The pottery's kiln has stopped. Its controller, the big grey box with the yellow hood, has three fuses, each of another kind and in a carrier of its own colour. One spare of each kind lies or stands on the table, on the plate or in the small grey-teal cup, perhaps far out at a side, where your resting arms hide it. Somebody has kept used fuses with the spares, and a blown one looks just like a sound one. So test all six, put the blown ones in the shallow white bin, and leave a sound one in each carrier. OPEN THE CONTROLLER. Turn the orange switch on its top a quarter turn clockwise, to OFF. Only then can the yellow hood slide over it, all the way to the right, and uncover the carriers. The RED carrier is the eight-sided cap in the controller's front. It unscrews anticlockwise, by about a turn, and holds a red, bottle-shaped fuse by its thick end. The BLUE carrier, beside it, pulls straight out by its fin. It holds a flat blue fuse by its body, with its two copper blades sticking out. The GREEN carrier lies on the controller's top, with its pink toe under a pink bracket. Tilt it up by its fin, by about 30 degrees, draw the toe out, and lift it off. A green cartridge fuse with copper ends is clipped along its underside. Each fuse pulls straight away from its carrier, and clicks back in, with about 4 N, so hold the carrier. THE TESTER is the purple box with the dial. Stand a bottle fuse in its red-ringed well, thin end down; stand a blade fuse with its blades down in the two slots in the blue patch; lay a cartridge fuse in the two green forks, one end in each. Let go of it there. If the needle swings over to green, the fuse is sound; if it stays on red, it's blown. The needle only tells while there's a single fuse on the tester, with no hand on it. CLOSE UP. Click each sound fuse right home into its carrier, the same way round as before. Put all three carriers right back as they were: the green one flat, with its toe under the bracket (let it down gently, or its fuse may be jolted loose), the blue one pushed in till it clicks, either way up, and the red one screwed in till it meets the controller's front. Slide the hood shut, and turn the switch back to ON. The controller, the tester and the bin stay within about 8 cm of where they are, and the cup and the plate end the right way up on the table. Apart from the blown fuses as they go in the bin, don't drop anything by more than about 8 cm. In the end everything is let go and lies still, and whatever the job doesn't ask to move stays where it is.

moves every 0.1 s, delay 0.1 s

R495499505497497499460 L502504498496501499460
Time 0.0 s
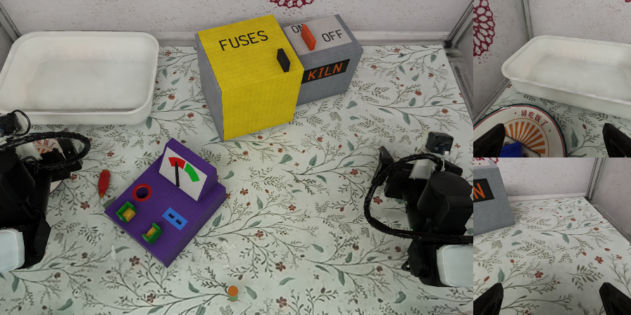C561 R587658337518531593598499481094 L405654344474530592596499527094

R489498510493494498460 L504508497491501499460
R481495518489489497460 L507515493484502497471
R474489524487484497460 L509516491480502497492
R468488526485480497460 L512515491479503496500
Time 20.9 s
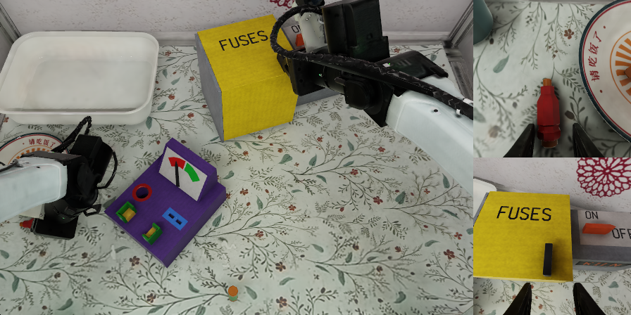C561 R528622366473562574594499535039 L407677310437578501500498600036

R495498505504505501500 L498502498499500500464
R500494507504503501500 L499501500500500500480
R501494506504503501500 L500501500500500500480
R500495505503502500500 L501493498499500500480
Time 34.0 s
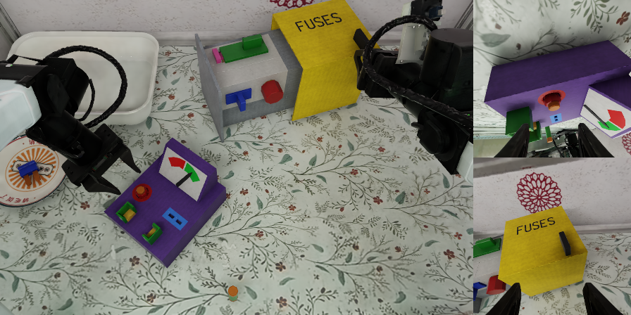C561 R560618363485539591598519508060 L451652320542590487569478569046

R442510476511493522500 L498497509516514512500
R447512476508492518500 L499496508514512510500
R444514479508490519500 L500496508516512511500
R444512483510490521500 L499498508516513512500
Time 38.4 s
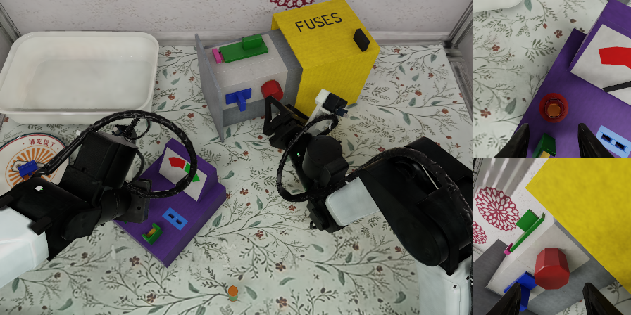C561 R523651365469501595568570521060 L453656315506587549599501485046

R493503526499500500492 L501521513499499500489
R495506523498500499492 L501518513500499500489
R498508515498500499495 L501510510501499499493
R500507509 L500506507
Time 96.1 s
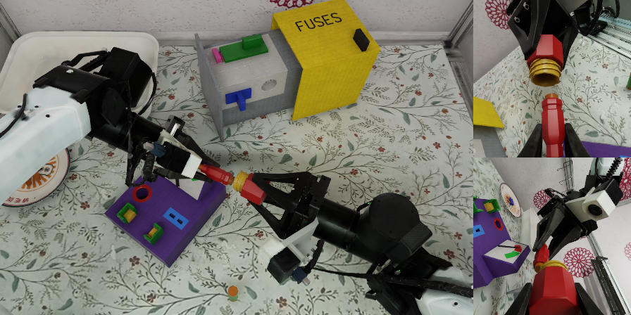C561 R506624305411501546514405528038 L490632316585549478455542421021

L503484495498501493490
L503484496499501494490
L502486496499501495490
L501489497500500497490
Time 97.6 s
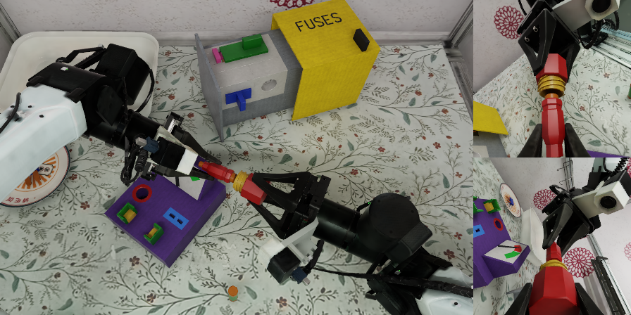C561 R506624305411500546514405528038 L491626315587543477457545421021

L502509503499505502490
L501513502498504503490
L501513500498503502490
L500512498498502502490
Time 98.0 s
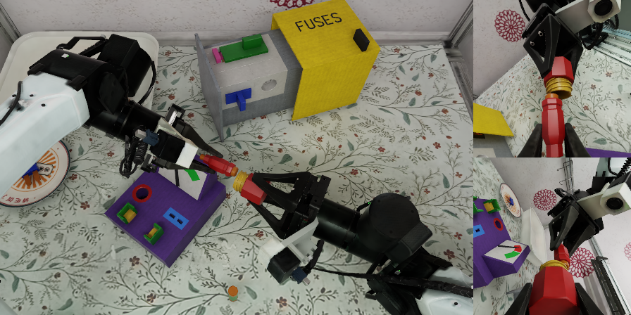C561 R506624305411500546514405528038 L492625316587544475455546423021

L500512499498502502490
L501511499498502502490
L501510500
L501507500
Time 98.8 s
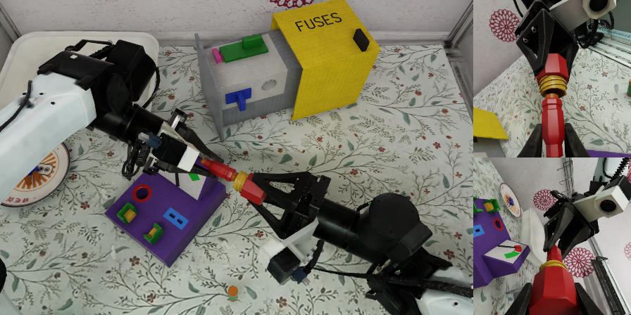C561 R506624305411500546514405528038 L492627316586544473453544424021

L499502501
hold
hold
hold
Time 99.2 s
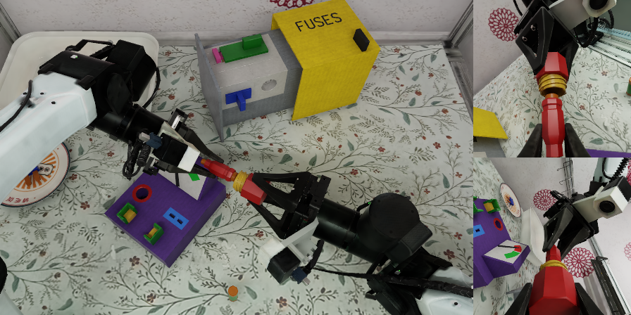C561 R506624305411500546514405528038 L492628316585544473453544424021

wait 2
L503500497
L506500493500502500490
L506500494
L504500495
L501500498
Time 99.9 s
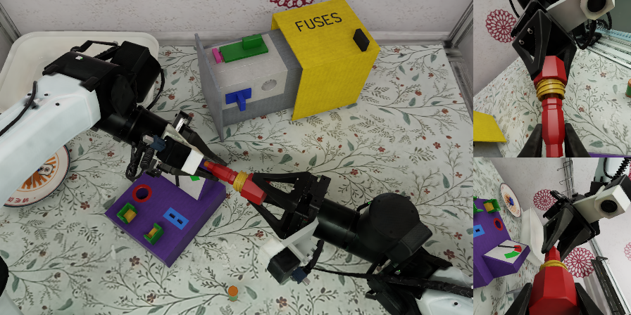C561 R506624305411500546514405528038 L493628315585545471451544425021

hold
L503500498
L506499497
L509499495
L511499494501499499490
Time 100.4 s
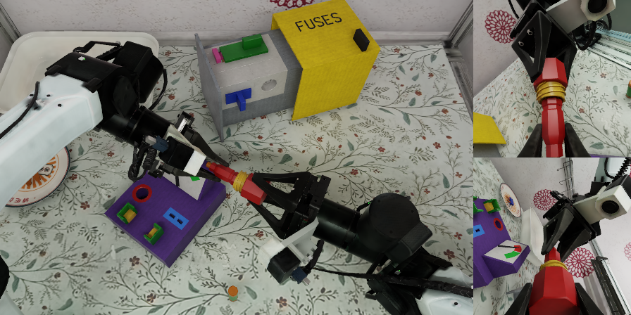C561 R507624305411501546514405528038 L495628314585545471451544425021

L508499494
R498499499 L509498493
R499498499 L508497494
R498498499 L507496493500499499490
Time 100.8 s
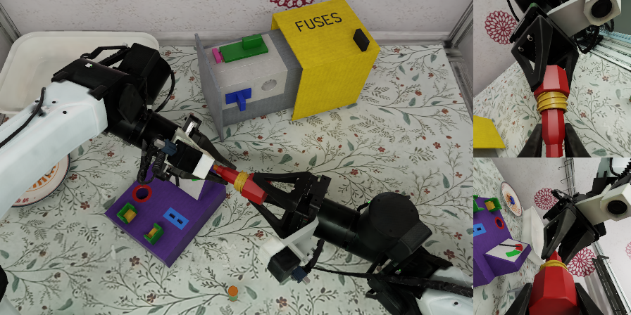C561 R507625305411501546513405528038 L497628313585544471451544424021

R498498499 L508495491500500498490
R497497499 L509494489500502497490
R497498499 L507494489500502497490
R497498499 L504494492500501497490
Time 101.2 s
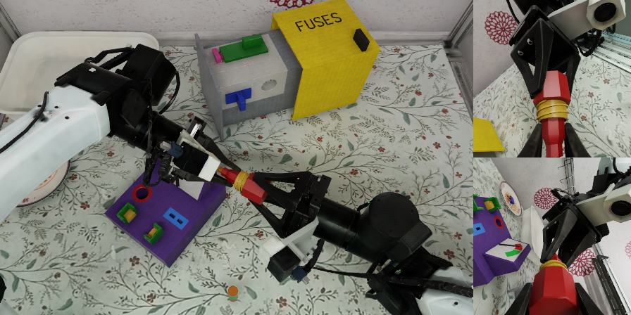C561 R507625305412501547514405528038 L499628312585544471452543424021

R497498499 L504494492500501497490
R497498499 L504494492500501497490
R497498498 L504494492500501497490
R497498498 L504494492500502497490
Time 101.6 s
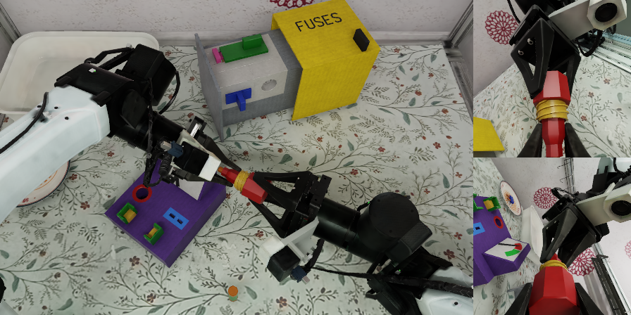C561 R507625305412501547514405528038 L499628312585544471452543424021

R498498499 L504494492500502497490
R498499500 L504495493500502497490
R498499500 L505495493500502497490
L505495493499502497490
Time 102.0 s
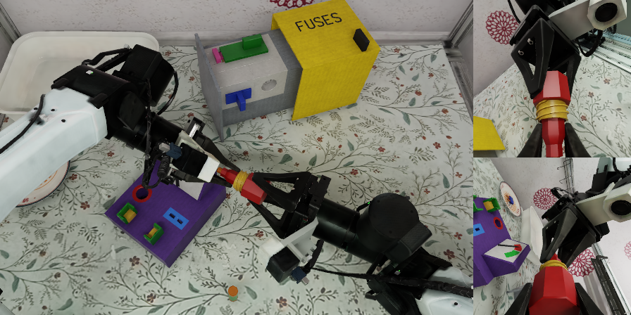C561 R507624305412501547514405528038 L498628312585544472452544424021

L505495493499502497490
L505496493499502497490
L505496493499502497490
L505496493499502497490
L505496493499503497490
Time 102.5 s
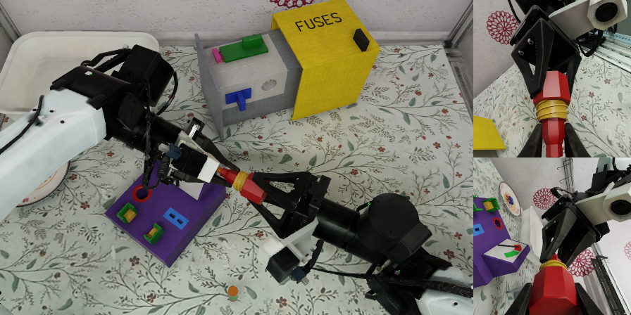C561 R507624305412501547514405528038 L498628312585544473453544424021

L505496493499503497490
L505495493499503497490
R500500501 L501498497500501499521
R501501501 L498500502501500500521
R501501502 L498500501501500500518
R502501502 L497500503
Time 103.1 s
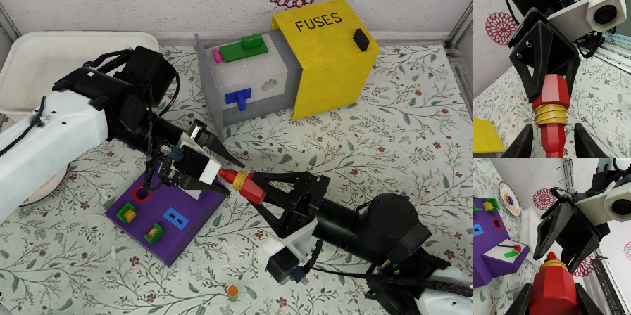C561 R506624305412500547514405527038 L499628311585544472452544424040

R502501501 L490497504
R502502501 L484494506500499500500
R502502502 L476489508
R502502502 L469484512499499500500
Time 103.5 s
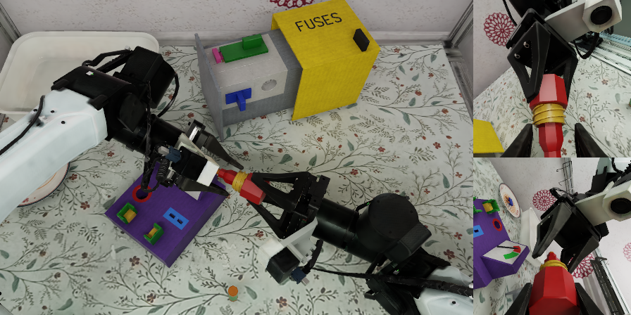C561 R506624305411500546514405527038 L498627311585544471451544425040

R502502502 L469487512496498501500
R502502501 L473492509491497502500
R505505510499505501490 L477501506492495502522
R509508519499509502490 L479505506494494501522
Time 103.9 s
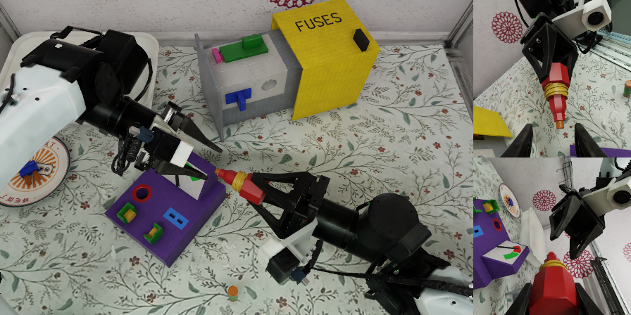C561 R506624305411500546514405527038 L490622315585545474453544423045

R515512530499515504490 L477509509493489501512
R521513538499520506490 L474511509491484502500
R520509531500517507490 L478506509493485501500
R522510530499518507490 L479503511494484502500
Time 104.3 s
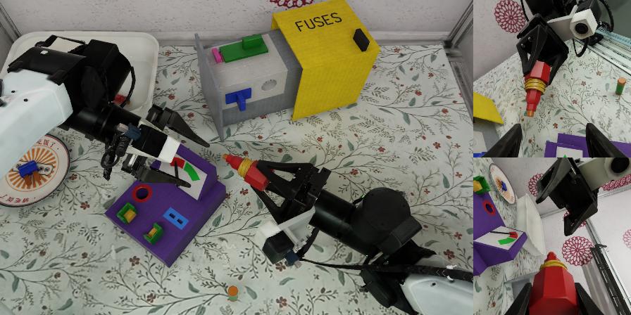C561 R509629313417499556518405526038 L484626316586545478460536416061

R523510530499518507490 L479504513493483502500
R522512530498518506490 L478508513492483502500
R523517532496519506490 L476509513492483503500
R524517533496520506490 L475510513492482504500
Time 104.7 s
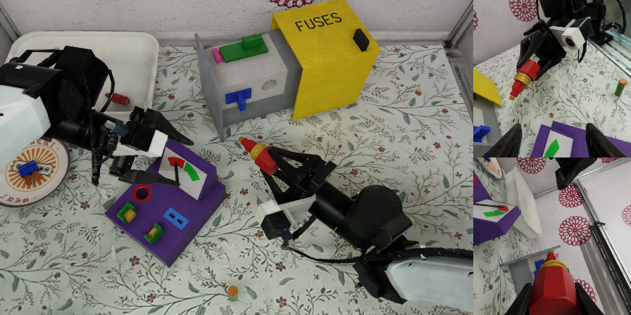C561 R514634323427498568525406525038 L478628317588545487472529408061

R523515533497519506490 L475510512492483504500
R523513535497520506490 L473511512492482505500
R523511537498521507490 L472512513492481506500
R521510534498519507490 L474513512493482506500
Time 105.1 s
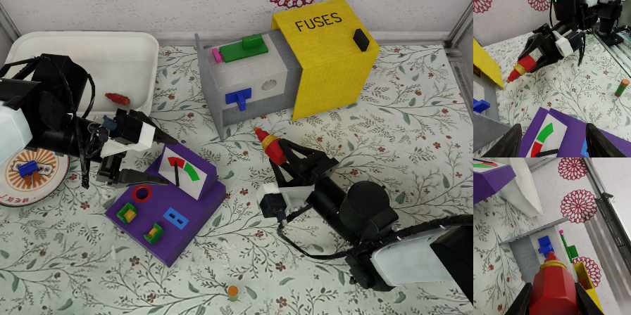C561 R519642332440501580531408525038 L472630319589546497486519403061

R521512536498520508490 L472514512492481506500
R521512537498522508490 L470515513492479506500
R518508531499519508490 L473513512493482506500
R513507530499517508490 L471514513492480507500
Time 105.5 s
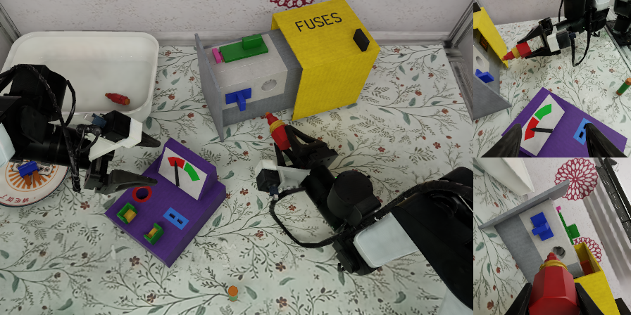C561 R523648344455502589538410521038 L465633320587549507502510401061

R508507530499515508490 L469514514492478507500
R505506531499512507490 L463518513490475508500
R503506528498509506490 L461518514489474508500
R503505521498506504490 L461518516489473509500
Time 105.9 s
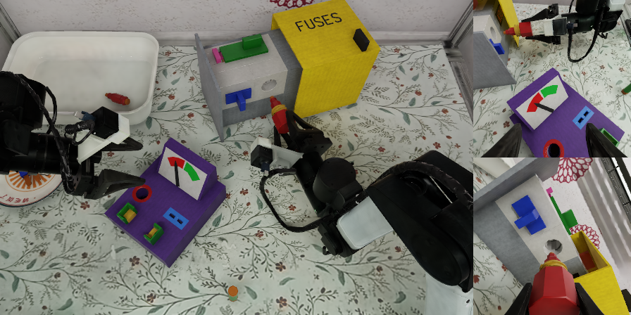C561 R524649354466498594546412515038 L458637321582554518521500402061

R504508517497505502490 L461519515489473509500
R505511510496504501490 L460519515489473509500
R505513504495503500490 L459518515490472509500
R505512501495503500490 L458518515490472509500
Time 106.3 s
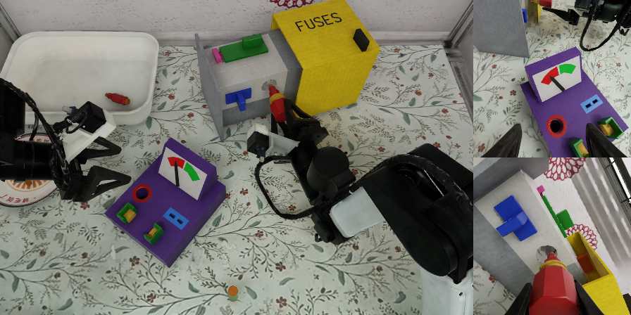C561 R523648358468496595548413512038 L449642323573562528544490411061

R505511501496503500490 L458517514490472509500
R505510501496503501490 L457516515490471509500
R505509501497502501490 L457516514490471510500
R504508500497502501490 L456517514491471510500
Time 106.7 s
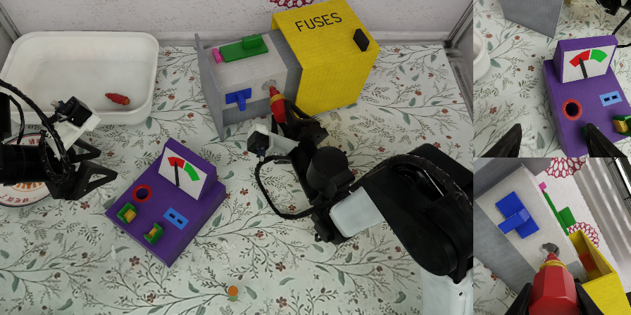C561 R523649359469497595548413513038 L440646325561570537565483426061

R503507500 L455516513491471510500
R503504500 L454516513491471509500
R502503499 L454516513490470509500
R501502499 L454517513490470509500
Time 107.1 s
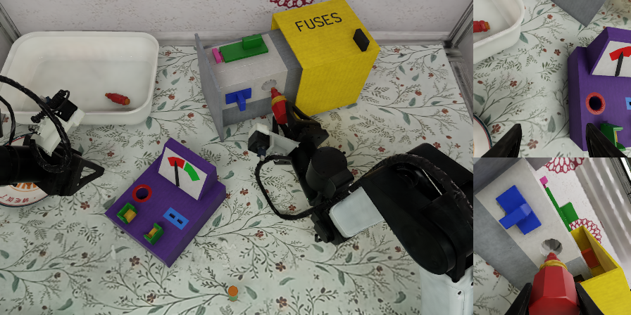C561 R524650359471499596549414514038 L431650327546578542582481446061

R501502499 L454518514489470509500
L453517515490470509500
L451514516491470510500
L450511517492470510500
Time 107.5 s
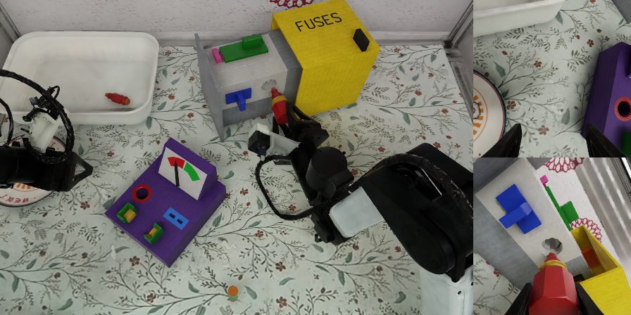C561 R524650359471499596549414514038 L423655328532586540593480470061

L450510517492470510500
L450511516491470509500
L451512514490470509500
L451513511490470509500
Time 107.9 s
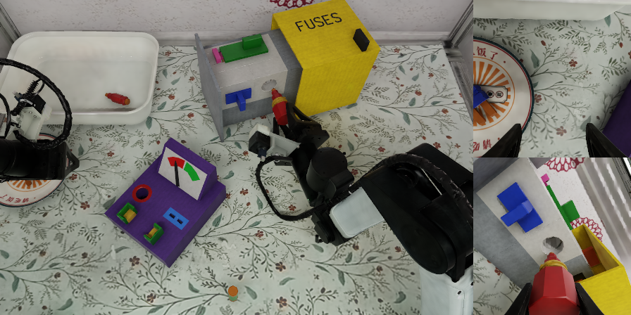C561 R524651359471500596549414515038 L414659332517591538598483496061

L452514508489470509500
L452514505488470508500
L453513504488472508500
L461510501490478507500
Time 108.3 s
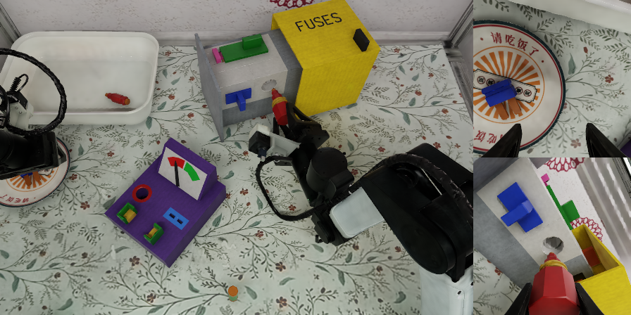C561 R524651359471500596549414515038 L405662335505595530597488522061

L465509499491481507500
L468509498492483506500
L468509499492484506500
L469508499493486506500
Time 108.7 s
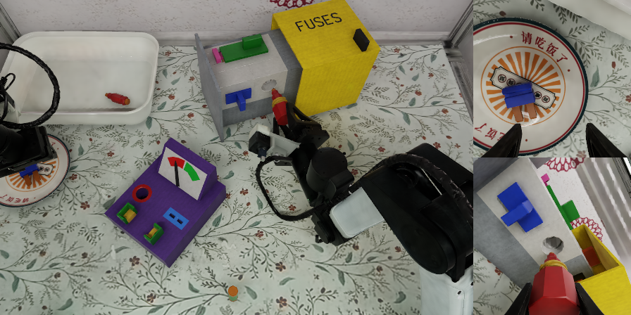C561 R524651359471500596549414515038 L400664336499597524592492537061

L473506498494489506500
L475505498495490506500
L475506498495490506500
L474506499494490506500
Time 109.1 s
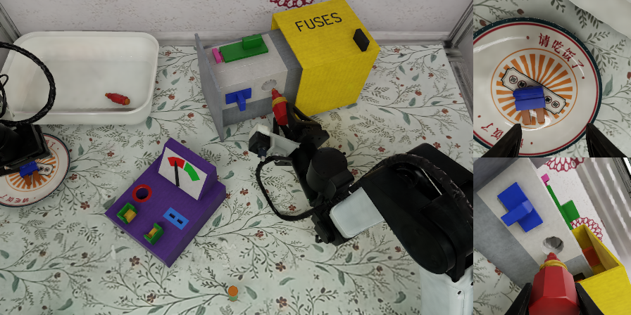C561 R524651359471500596549414515038 L397666337497598520589494545061

L473507499494490506500
L475505498495492506500
L478504496496494506500
L481503496497495505500
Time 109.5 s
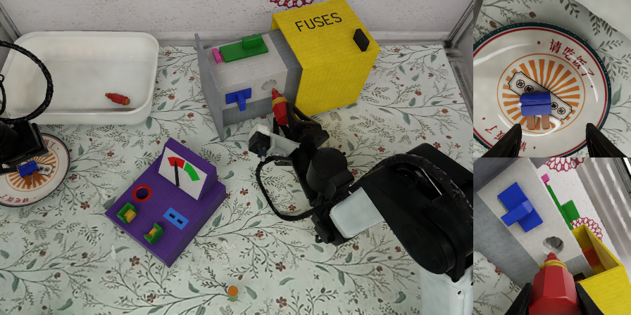C561 R524651359471500596549414515038 L395667338495599516587496550061

L482503497497496505500
L482503497498496505500
L482503497498496505500
L484502498498497505500
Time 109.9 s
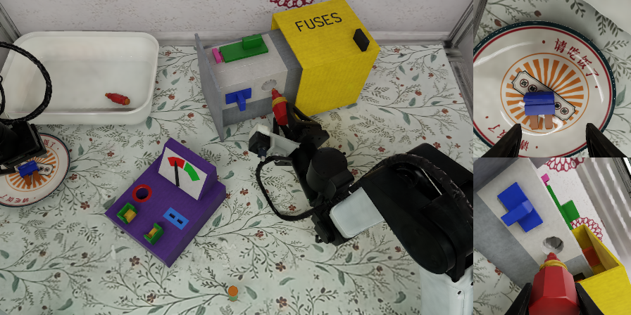C561 R524651359471500596549414515038 L394667337494599515586498551061

L490502500499498504500
L495500501
hold
hold
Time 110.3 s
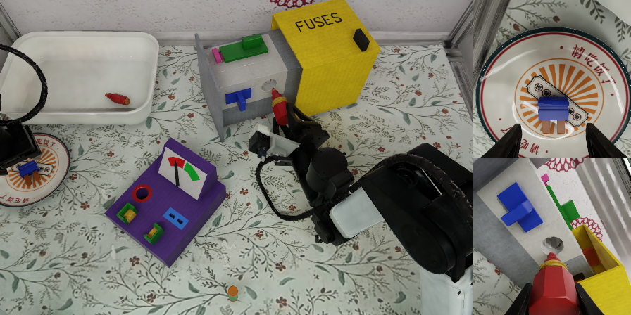C561 R524651359471500596549414515038 L390667337489599513585502553061

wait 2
R497500502500499499490 L500504502
R493501503 L500509502
R493501508 L499516502500500499500
R492501513 L499523501
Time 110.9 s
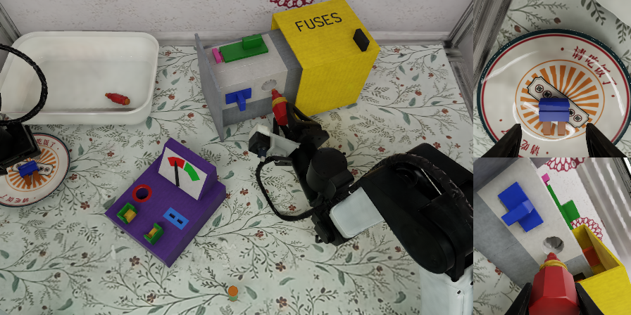C561 R524651359471500596549414515038 L390668337489598514585502553061

R491498517 L500526499498500498489
R492499518 L500524498498500498489
R493499518 L501516498499501498493
R494500518 L502510497
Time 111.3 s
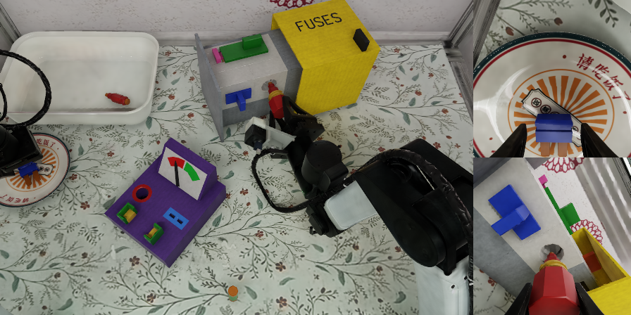C561 R523650363471498596550414513038 L389674338489599513584502554051

R494501516 L502507496
R494501513 L503507496
R494503509 L504507495
R496502506 L504505496
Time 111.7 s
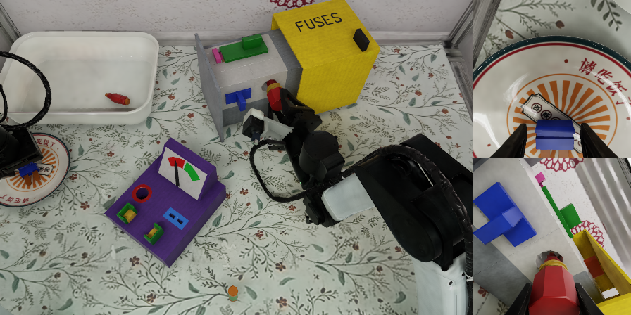C561 R522650367471498596549414513038 L389675339489598514584502554051

R496501505 L503504497499501498460
R497500506 L502502499500501499460
R497500506 L501502499500500499466
R497500506 L501502499500500500465
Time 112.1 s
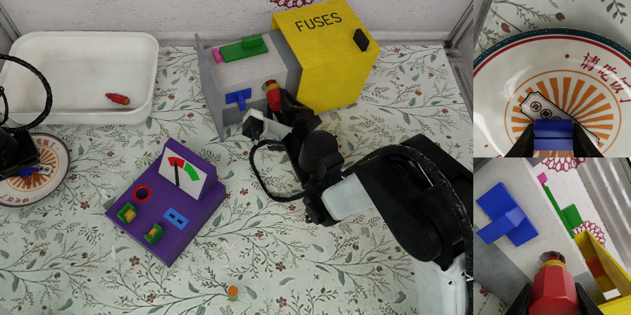C561 R522650367471499596549414514038 L389675338490599514585502553035

R497499505 L501494499499500499465
R497499505 L502487498
R497499506 L507475497500503500490
R497499506 L512463496500505500490
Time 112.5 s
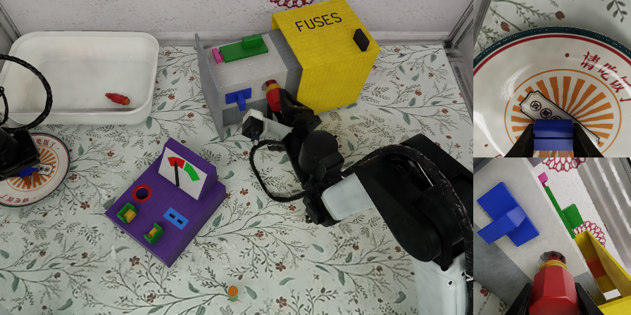C561 R522650367471499596549414514038 L389675337490599513585502553035

R497499505 L522456493501510500490
R497499505 L529451492503513501490
R497499505 L529457495504513501490
R497499505 L534469489503515501490
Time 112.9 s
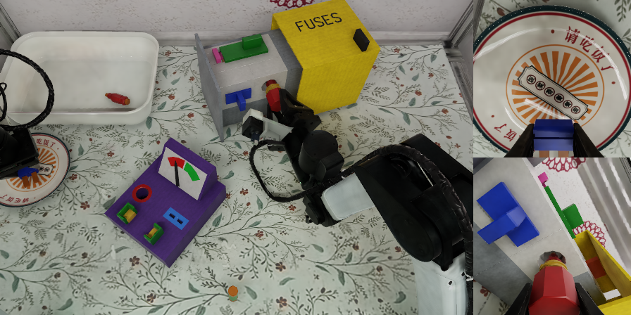C561 R522650367471499596549414514038 L394667335492599512589502546035

R497499505 L536481481501517501490
R497499505 L534486479500516500490
R497499506 L534489481502517500490
R497499505 L533493482504518501490
